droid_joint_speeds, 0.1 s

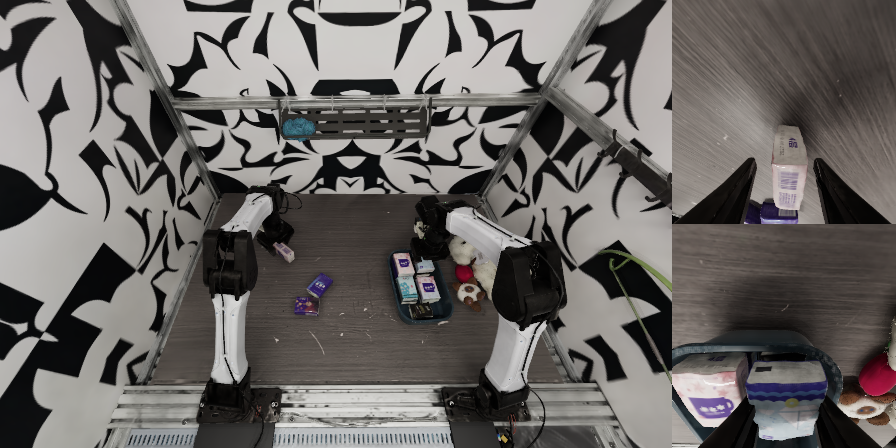R joints 14 115 91 -64 0 9, 381 -217 72, 3 0 -100, 7 -100 0, 42. L joints -5 135 117 -73 1 -55, 452 264 45, -3 -1 -100, 78 -63 -2, 56. Camera -54 65 801, 63 0 -78, 0 -100 0

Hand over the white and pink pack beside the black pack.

[-0.01, 0.00, -0.03, 0.03, 0.00, -0.01, 0.64, 0.00, 0.00, 0.02, -0.02, 0.00, 0.01, 0.53]
